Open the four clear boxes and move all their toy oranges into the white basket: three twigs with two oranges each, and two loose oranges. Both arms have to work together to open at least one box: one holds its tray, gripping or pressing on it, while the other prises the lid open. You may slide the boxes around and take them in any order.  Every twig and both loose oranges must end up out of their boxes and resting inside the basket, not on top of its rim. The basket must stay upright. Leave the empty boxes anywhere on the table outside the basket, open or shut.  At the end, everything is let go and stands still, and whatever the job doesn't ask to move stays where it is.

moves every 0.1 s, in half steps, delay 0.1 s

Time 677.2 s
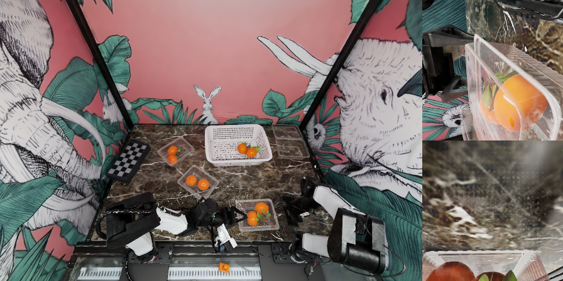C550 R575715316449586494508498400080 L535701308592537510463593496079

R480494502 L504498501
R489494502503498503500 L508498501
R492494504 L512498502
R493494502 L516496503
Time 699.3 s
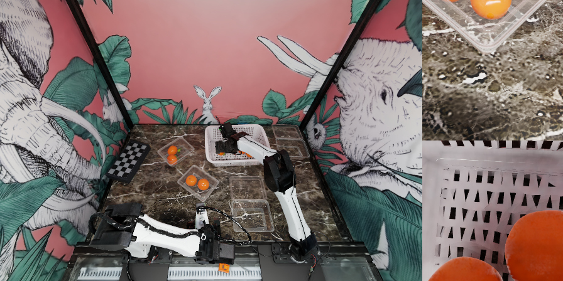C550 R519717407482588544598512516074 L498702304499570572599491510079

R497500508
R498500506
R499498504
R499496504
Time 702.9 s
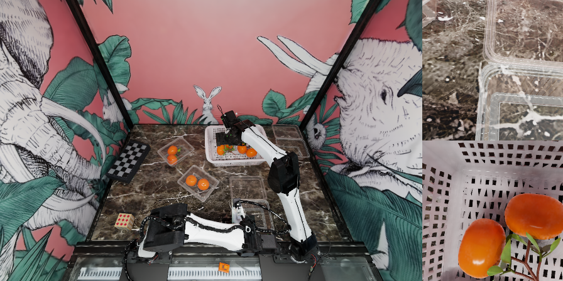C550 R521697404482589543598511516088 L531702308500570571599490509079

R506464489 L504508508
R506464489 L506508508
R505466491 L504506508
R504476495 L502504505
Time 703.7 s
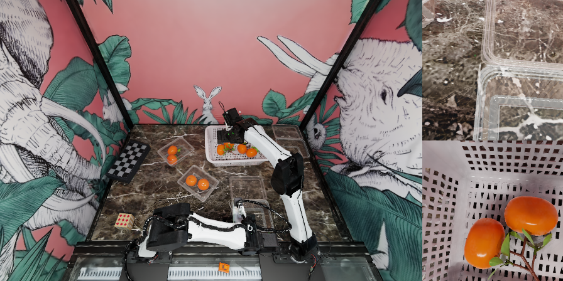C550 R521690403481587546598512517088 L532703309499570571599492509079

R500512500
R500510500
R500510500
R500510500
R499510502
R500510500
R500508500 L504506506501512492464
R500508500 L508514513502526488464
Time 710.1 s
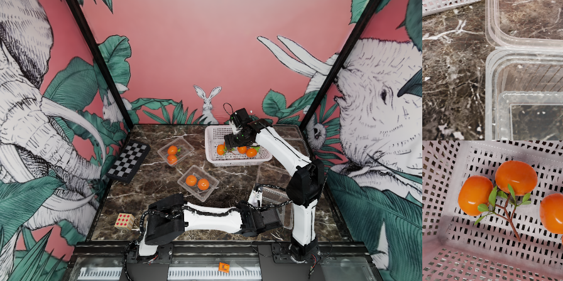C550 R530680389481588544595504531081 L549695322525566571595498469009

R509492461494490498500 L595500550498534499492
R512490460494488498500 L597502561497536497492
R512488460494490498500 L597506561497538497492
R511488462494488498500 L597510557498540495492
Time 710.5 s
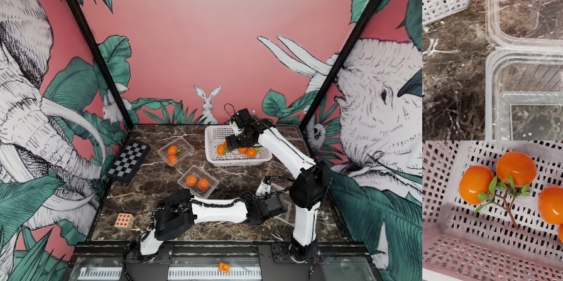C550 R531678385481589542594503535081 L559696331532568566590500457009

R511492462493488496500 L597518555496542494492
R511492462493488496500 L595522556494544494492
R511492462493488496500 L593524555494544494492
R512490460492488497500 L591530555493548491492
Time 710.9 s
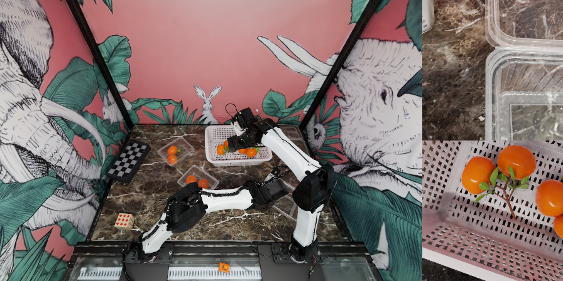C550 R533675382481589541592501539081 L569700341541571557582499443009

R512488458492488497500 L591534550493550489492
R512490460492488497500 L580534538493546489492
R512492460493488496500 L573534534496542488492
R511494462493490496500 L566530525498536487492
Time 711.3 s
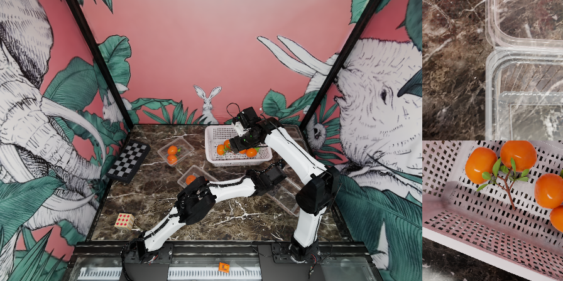C550 R535672378481590539590500544081 L577706350551574544570494429009

R510496465492490497500 L559526520500532487492
R507498468494492498500 L547518516500524487492
R506498470494492500500 L538516513502516488492
R505498472494492500500 L530514512504508489492
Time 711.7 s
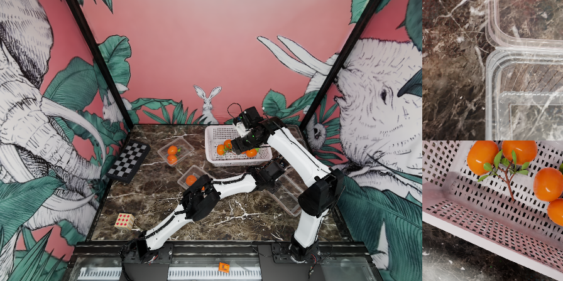C550 R536670375481590538588499547081 L582711353556574536561491422009

R505498472494492500500 L527514514506502487492
R505500474494494500500 L527514514506500487492
R504498476496494501500 L521518512504502489492
R503494478496496501500 L516528508503502492492
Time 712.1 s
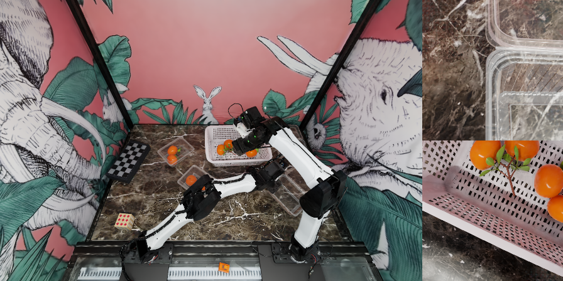C550 R537669373481591537587498549081 L583711354558573536560491421009

R503492478 L513536505
R503494480496496501500 L513534505501502496492
R501494484 L515528505
R498492487 L516522508502502494492
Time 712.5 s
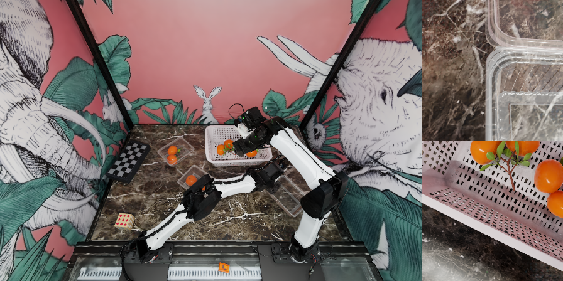C550 R538668372481591536587498550081 L582713354558573536560491421009

R498492489 L514522507502502494492
R498492489 L514522507502502494492
R497492490 L513520506
R497494490 L505516504
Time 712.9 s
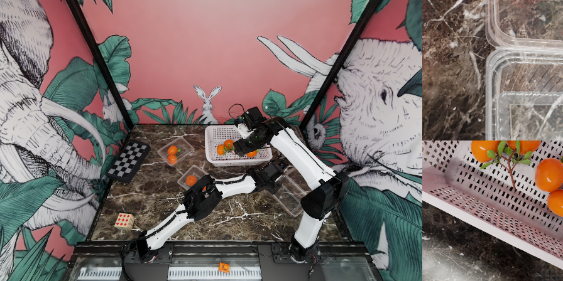C550 R538668371481591536586498551081 L584714354560571536560490420009

R496498492 L499514502
R497502497 L496512501
R499504497 L494510500
R499506497 L494510500
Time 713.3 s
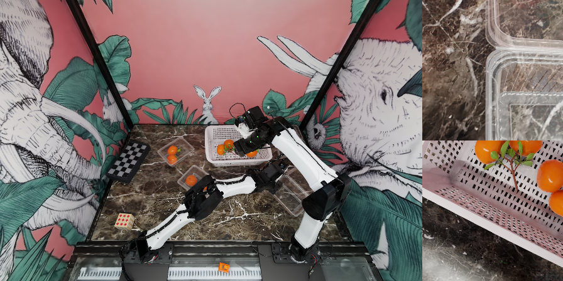C550 R538666370479591536586499551081 L585714355562570536559489420009

R498506499 L494510500
R500506500 L494510500
R500506500 L492510499
R500504500 L492510499
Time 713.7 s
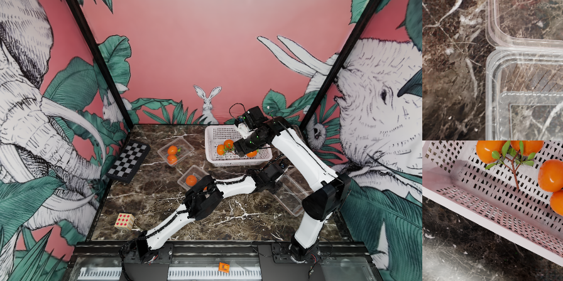C550 R538666370479591536586500551081 L586714355562570536559489420009

R500504500 L492510499
R500506500 L492510497
R500504500 L492510497
R500504500 L492510499499500504532
L492510497499500504532
L494504498499500504523
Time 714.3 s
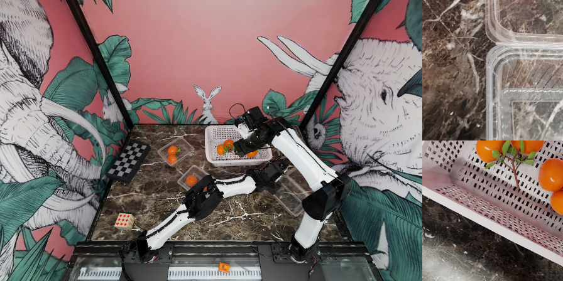C550 R538667370479591535586500551081 L584717354559572536559491420028

L505482498499500496500
L510454497500500494500
L510432497498500493500
L518396502502500488500
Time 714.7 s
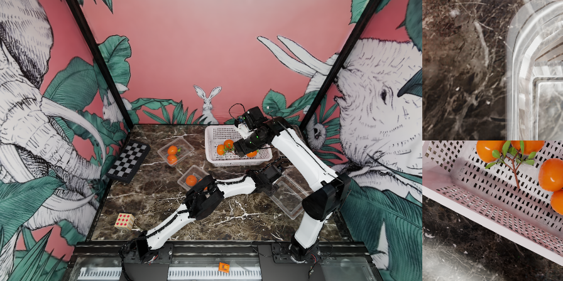C550 R538667370479591535586500551081 L580721353553578534560493420039

L528362505507502481500
L510346501516508478500
L486342491521512476500
L488358492519510477500
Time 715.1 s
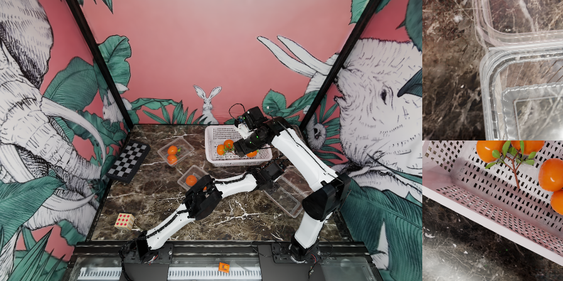C550 R538667370479591535586500551081 L578716352551580533559496419039

L486362493522512472500
L479378493522512472500
L467400486519512477500
L468402489519512477500
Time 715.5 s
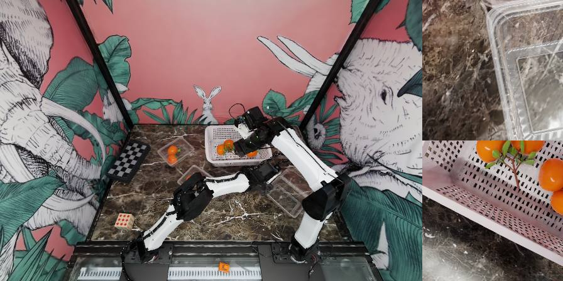C550 R538667370479591535586500551081 L568711349550580533554501416039

L469404491517514474500
L460412486517516476500
L482408492514512473500
L483408494514516473500
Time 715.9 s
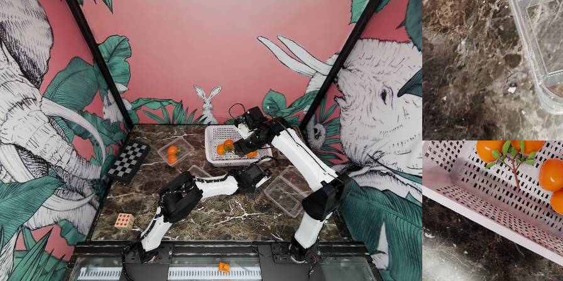C550 R538667370479591535586500551081 L555711345547582532549506413039

L479412493514518473500
L460420488512522477500
L477418492511518474500
L480418495511522474500
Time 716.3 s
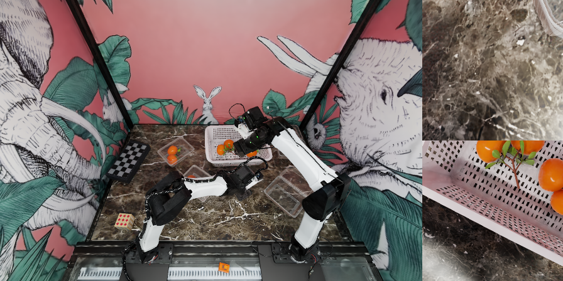C550 R538667370479591535586500551081 L543711343546584530543508410039

L477422492510526476500
L460430488509530480500
L475428492510526478500
L473430493507526479500
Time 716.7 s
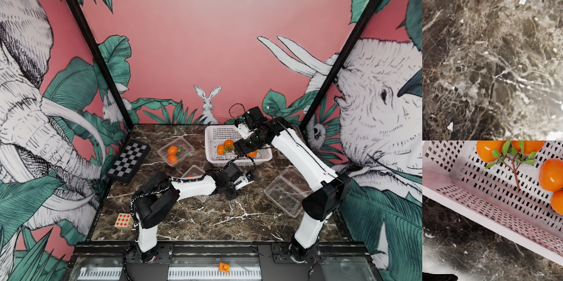C550 R538667370479591535586500551081 L532710342547584526535509407039

L465436490505526480500
L449442489503528484500
L463442491503524484500
L467440493503526484500
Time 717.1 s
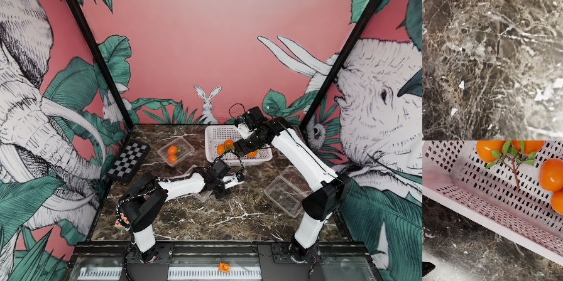C550 R538667370479591535586500551081 L521709342547586520526508404039

L462440493501528484500
L446442492501528485500
L462442493501522484500
L463442491501526484500
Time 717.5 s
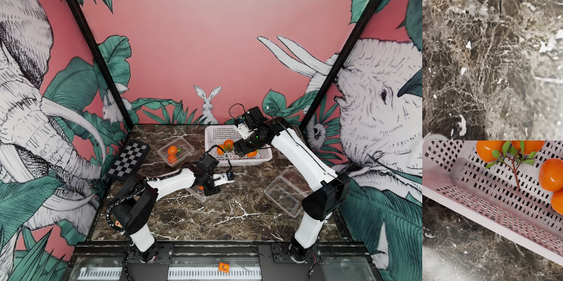C550 R538667370479591535586500551081 L509708343547587514518506402039

L458444492501528484500
L446442496501530485500
L464440500503522484500
L468438502506524483500
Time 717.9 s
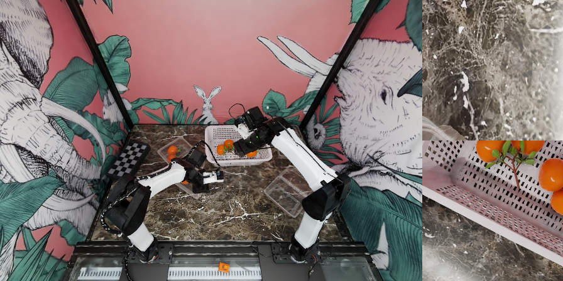C550 R538667370479591535586500551081 L497707343545589506509501400039

L464434507508526482500
L453432513508526482500
L471436516508520482500
L472444514508522482500
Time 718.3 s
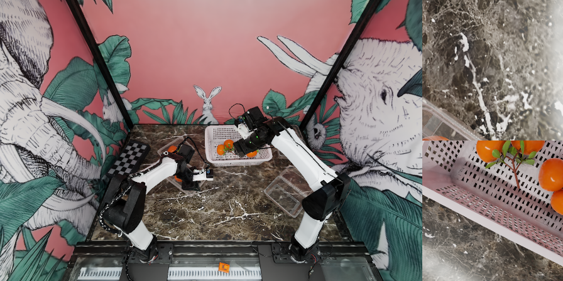C550 R538667370479591535586500551081 L486705345545589500502499400039

L466454512506524483500
L452460517505522485500
L443470525505520487500
L452476522505520487500
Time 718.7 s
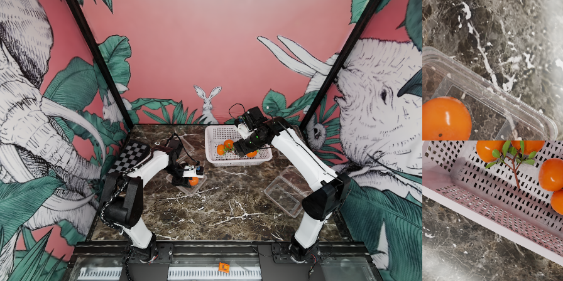C550 R538667370479591535586500551081 L475703348544590496494498400039

L463478521505520485500
L479476518507516486500
L489474519507510486500
L495474521509504486500
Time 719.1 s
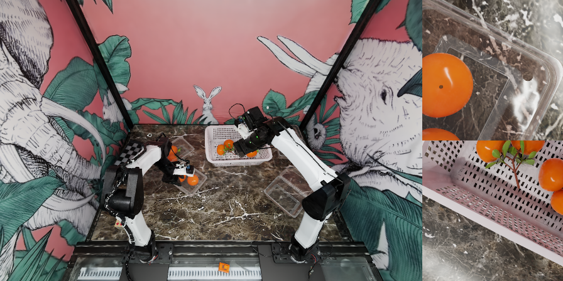C550 R538667370479591535586500551081 L465705350544589490486495401039

L498476525509500486500
L500476525509496486500
L502476526508496488500
L502476526508496488500
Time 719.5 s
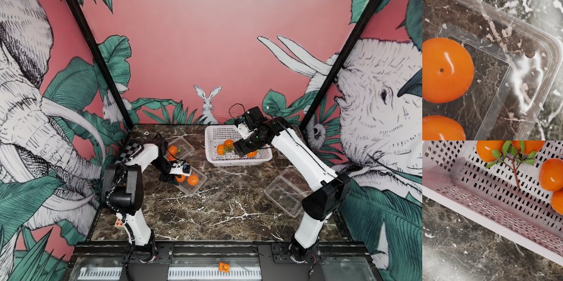C550 R538667370479591535586500551081 L462705351544589489484495401039

L502478526506494489500
L502480526506494489500
L503482522508494490500
L506482519507494492500
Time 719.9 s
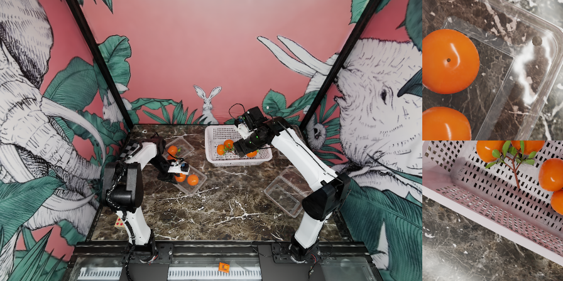C550 R538667370479591535586500551081 L460705353545588489485495401039

L509482518509496493500
L509482518507496492500
L509482518507496492500
L511482518507494492500
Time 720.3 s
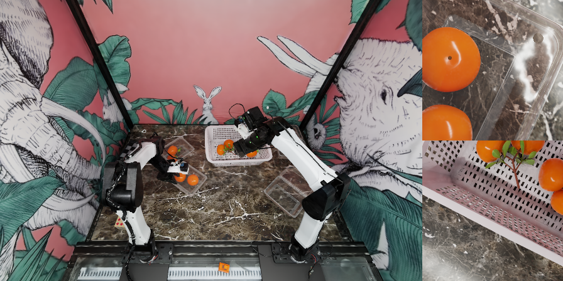C550 R538667370479591535586500551081 L460705353546588489485495401039

L511482517507496492500
L512482515506496494500
L511484512506496494500
L508488507504496495500
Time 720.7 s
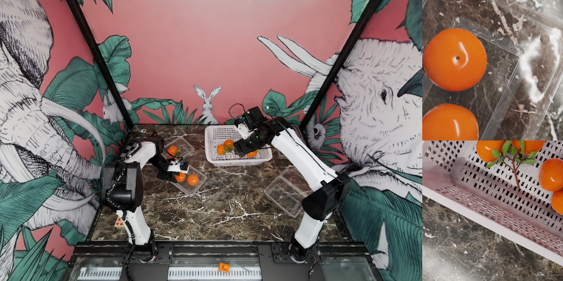C550 R538667370479591535586500551081 L460705354547588491486497401039

L505490504
L504492501
L502492501
L500494500
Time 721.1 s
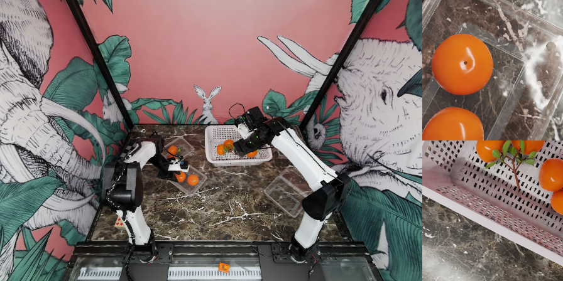C550 R538667370479591535586500551081 L461704355549587492487497401039

L500494500
L500494500
hold
hold
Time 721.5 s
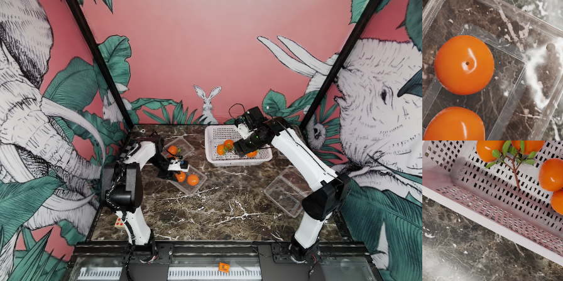C550 R538667370479591535586500551081 L461703355549587493488499401039

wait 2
R500508494503484503500 L495520509506502502500
R503514486504470506500 L492540516510502501500
R511520474506464506500 L492562512508502503500
R517502470509464510500 L494580500501502503500
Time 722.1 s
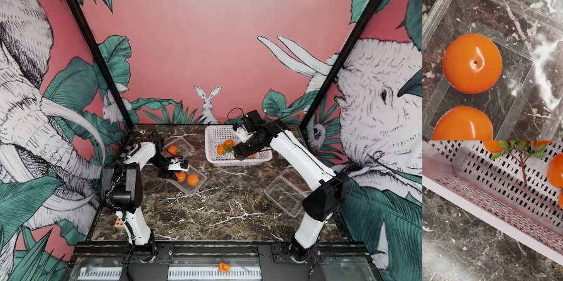C550 R538673368479593531582500557081 L461705357549587496488502401039

R519488470513464513500 L498572495496500501500
R516490472513464513500 L500574487490500505500
R517500470511466512500 L510574491490502509500
R518508466509466511500 L515574493489500513500
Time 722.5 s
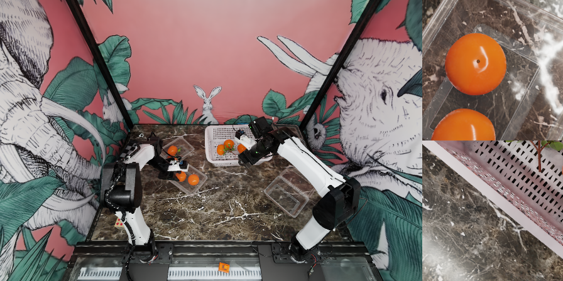C550 R543677363472592527572501569081 L462706357554584498491504400039

R518508466509466511500 L523574489491496514500
R516506465511464512500 L527574484491492514500
R516506465511464512500 L531574471490484516500
R515508463511464512500 L536574462488478517500
